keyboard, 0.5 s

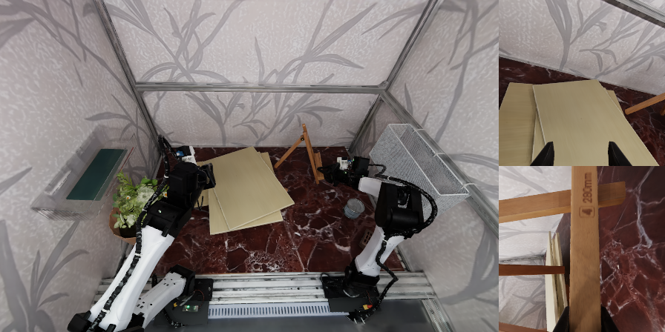R 363 762 626, -64 44 63, 41 89 -20, 20. L -139 532 443, 11 34 93, 94 -34 2, 39. Camera 876, 2 76 65, 100 -2 0

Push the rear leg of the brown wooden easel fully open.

R> f13 w2 i2 q1 l1 x20 L> a23 r17 s25 k3 q1 j3
